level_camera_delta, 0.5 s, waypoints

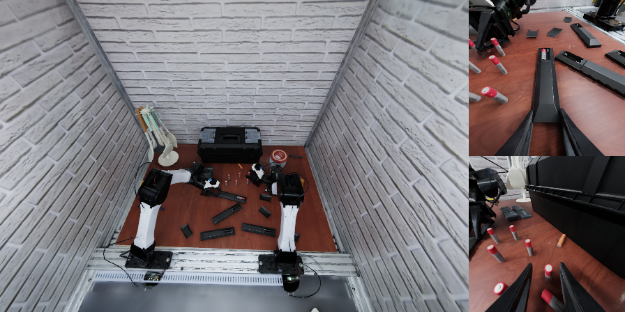R 90 899 590, -82 24 52, 54 1 84, 41. L -105 919 470, 83 51 -23, -27 0 -96, 40. Camera 932, 0 77 64, 100 1 0

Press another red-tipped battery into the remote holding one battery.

R501498505501500500501 L500500500500500500490
